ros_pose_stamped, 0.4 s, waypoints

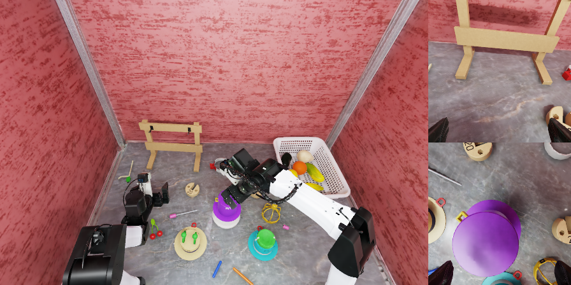R 323 -15 184, 30 25 -92, 69 -73 3, 91. L 392 311 118, 95 -7 -29, -4 -99 11, 91. Camera -97 72 888, 69 0 -72, 1 -100 2
right_pose: {position: {x: 0.3233, y: -0.0146, z: 0.1843}, orientation: {x: -0.910, y: -0.364, z: -0.188, w: 0.061}}
right_gripper: {position: 0.0908}
left_pose: {position: {x: 0.3916, y: 0.3107, z: 0.1183}, orientation: {x: 0.802, y: 0.015, z: 0.594, w: 0.055}}
left_gripper: {position: 0.0908}

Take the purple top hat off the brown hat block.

right_pose: {position: {x: 0.3162, y: -0.0021, z: 0.1803}, orientation: {x: -0.906, y: -0.388, z: -0.160, w: 0.063}}
